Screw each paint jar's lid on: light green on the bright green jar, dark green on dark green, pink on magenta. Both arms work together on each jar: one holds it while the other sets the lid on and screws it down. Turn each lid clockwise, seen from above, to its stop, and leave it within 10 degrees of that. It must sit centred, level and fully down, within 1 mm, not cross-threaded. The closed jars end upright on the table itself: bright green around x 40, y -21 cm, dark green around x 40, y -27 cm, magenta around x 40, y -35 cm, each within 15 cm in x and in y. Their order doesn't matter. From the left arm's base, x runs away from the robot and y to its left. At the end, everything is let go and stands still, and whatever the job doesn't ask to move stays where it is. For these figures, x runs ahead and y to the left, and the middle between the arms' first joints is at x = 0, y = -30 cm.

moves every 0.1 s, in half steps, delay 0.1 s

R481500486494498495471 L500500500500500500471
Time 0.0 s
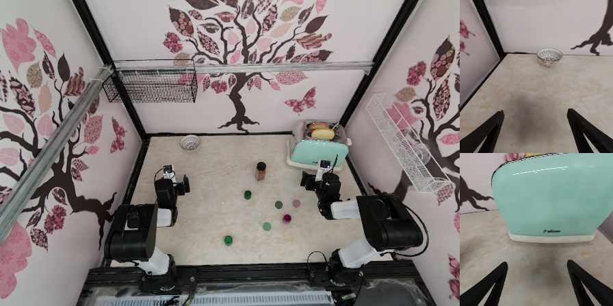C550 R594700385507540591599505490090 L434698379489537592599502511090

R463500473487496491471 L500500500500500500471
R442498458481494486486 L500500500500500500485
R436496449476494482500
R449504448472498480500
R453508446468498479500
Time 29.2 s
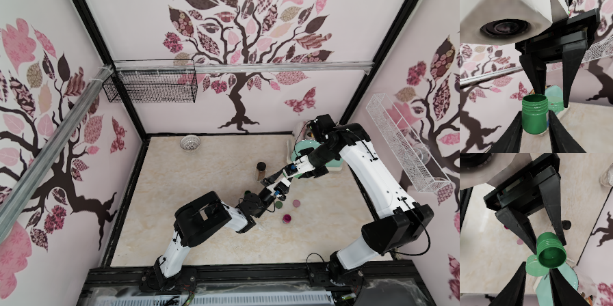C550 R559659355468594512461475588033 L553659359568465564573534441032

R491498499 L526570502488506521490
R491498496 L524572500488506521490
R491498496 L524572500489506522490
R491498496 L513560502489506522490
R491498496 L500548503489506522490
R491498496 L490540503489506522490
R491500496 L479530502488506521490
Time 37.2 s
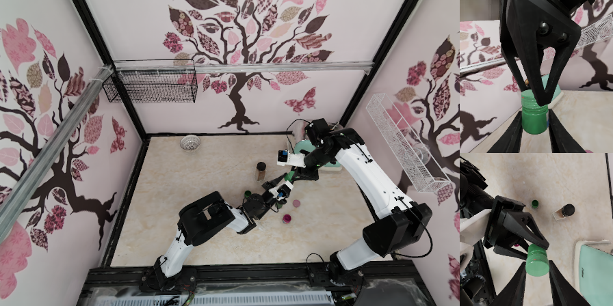C550 R556663356464593512516494599034 L556669359572477565568538437032

R497504498443638521490 L498490499
R497502498444640519490 L498492499
R498504499444640519490
R498504499444640519490
R498504499444640519490
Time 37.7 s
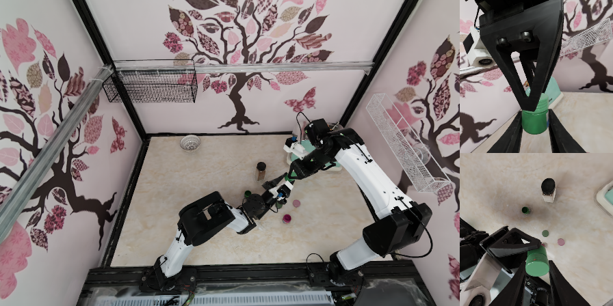C550 R556663356463592511585529545034 L556668359573476564568538437032

R498504499444640519490
R498504499444640519490
R498504499444640519490
R498504499444640519490
R500506497443640518490
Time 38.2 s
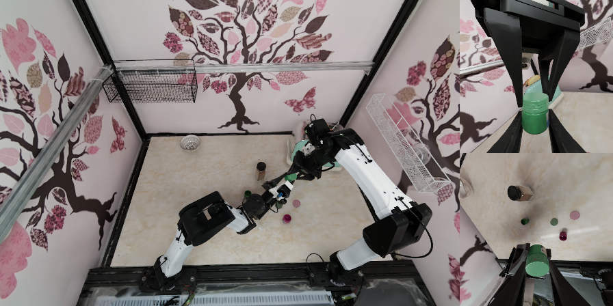C550 R556663356462592512586539466034 L556668359572476565568538438032

R500506497443640518490
R500500500500500500490
R500500500500500500490 L494498505503494502490
R499500502503492500490 L494498505503494502490
hold
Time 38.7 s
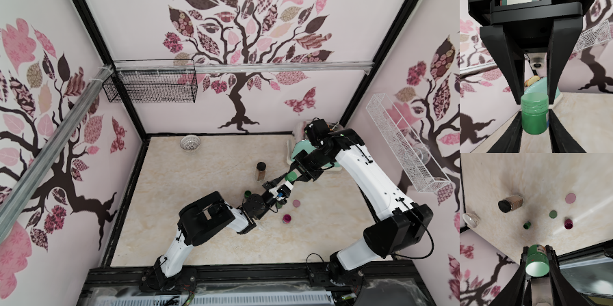C550 R556663356463592513563535430034 L556668358573475564568537437032

hold
hold
R503504500493514500490
R503504500489528502490
R503504500482542504490
R500500500500500500490
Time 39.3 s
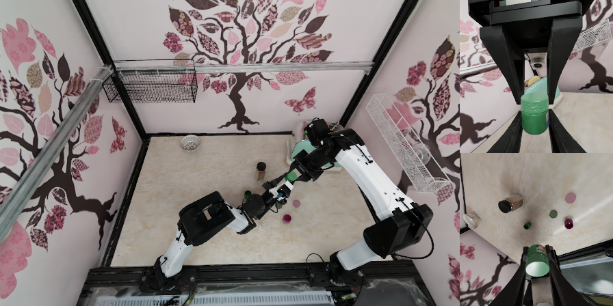C550 R556663356464592513561534429034 L556668358573475564568537436032

R500500500500500500490
L498498503
hold
hold
L499500502502498501530
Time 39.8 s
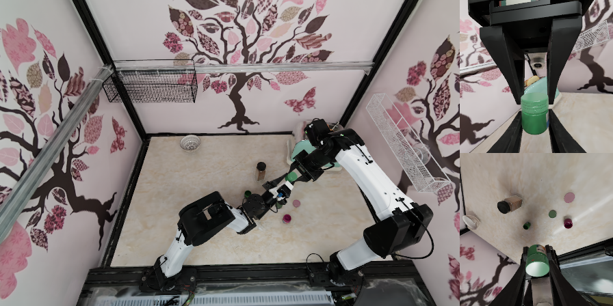C550 R556663355464592513561534429034 L557668358574476563567537436032

L499500502502498501530
L500502500500500500520
L504506498
L504508498
L504508498
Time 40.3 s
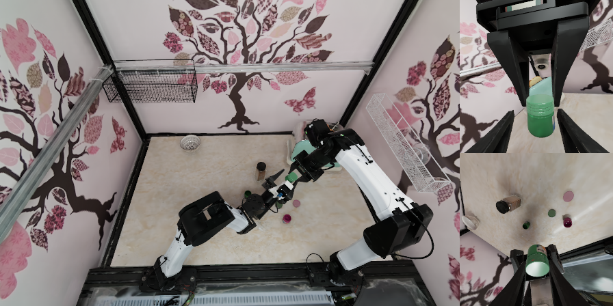C550 R556663355464592512560533428034 L556667359572474565569538439061

L490504480
L475502462
L446496459497496500500
L429486461500490497500
L425482473501486496500
L420484492502480497500
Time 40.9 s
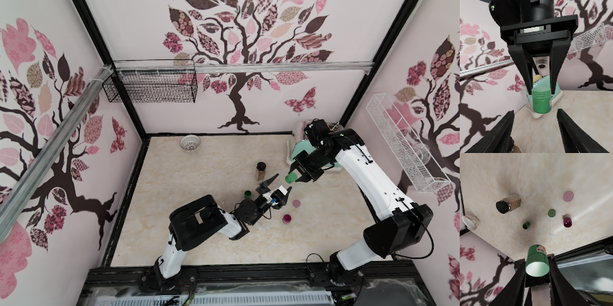C550 R556663355464592512560533428034 L549667353572476565569538438061

L415488505501478498500
L409492513503478500500
L429496516502482501500
R495508506501496498490 L428498522502480501500
R492516511501492496490 L425500522499480502500
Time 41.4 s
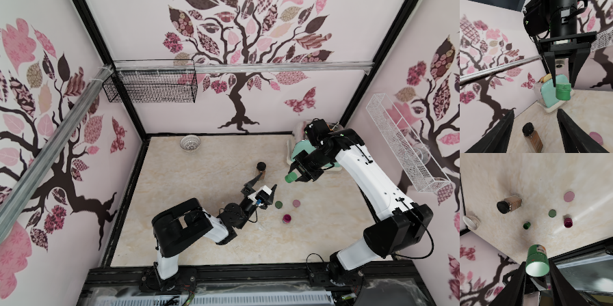C550 R556663355464592513560534428034 L534662352563473572576537447061

R488524516502490494490 L408502525499478502500
R488522513502490494490 L429502520499482502500
R470534508503482490490 L430502521499482502500
R452542502505476486490 L428508522499484504500
R438554500506470482490 L411510527499480504500
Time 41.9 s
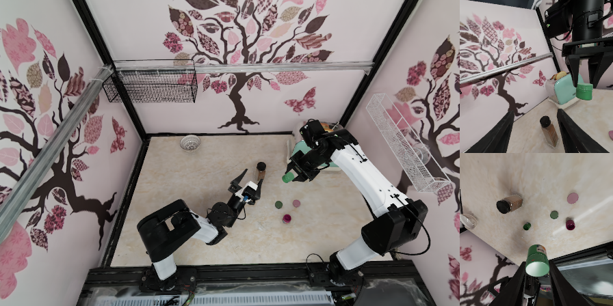C550 R554665357464593512563533430034 L521659356554471579582536456061

R455544504506476485490 L433510521499484504500
R457542508506478485490 L438508517498486503500
R453544510507476483490 L433512518498486503500
R438554504507470480490 L414514527496482505500
R452542505506476485490 L436516520496486505500
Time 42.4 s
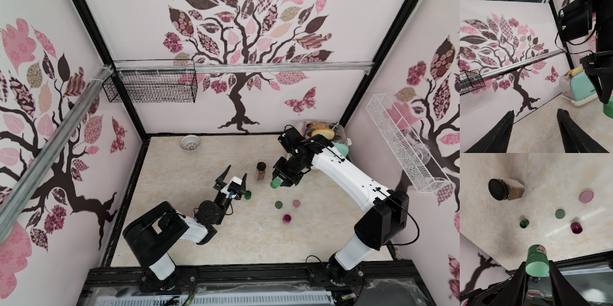C550 R542675355471595507578528444034 L503658361543470586588536469061

R455540507506476485490 L443516518496488505500
R451538509508474486490 L439520520495488506500
R438548507507468483490 L420520526494484505500
R448534507507474487490 L440518518495490504500
R450532511508474489490 L446524517492492504500
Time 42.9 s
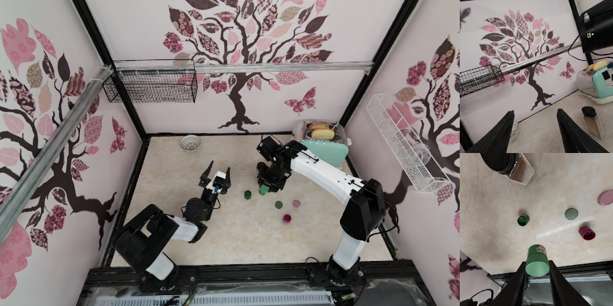C550 R531685354479598503588520458034 L488656366531469590591536481061

R449530513509474487490 L442530520492492504500
R434538509509468484490 L424532527490486503500
R448534507505474486490 L446528517490492503500
R452536505505474486490 L447524516492492501500
R451536507505472486490 L440528518492492501500
